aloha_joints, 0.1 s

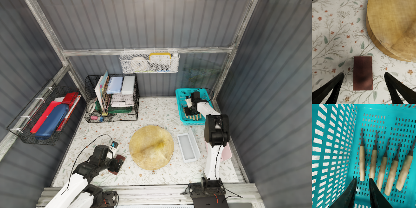R joints -4 121 93 -37 -5 -8, 503 -316 59, 41 8 -91, 11 -99 -4, 26. L joints -23 45 25 -39 1 4, 191 216 72, 46 -23 -86, -45 -89 0, 90. Camera -100 -36 899, 65 -3 -76, -8 -100 -3
[-0.393, 0.783, 0.439, -0.681, 0.018, 0.073, 1.00, -0.071, 2.117, 1.628, -0.643, -0.095, -0.139, 0.29]

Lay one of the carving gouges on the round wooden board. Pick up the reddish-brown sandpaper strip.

[-0.393, 0.783, 0.439, -0.681, 0.018, 0.073, 1.00, -0.079, 2.143, 1.649, -0.676, -0.108, -0.151, 0.27]
